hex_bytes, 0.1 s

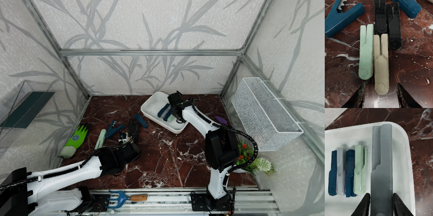R 124 675 498, 19 84 50, 79 17 -59, 31. L -198 712 274, -7 79 61, 100 1 9, 46. Camera 795, 0 77 64, 100 0 0

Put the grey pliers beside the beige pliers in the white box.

8027FD80B800800800C7B8058037FF800800800854
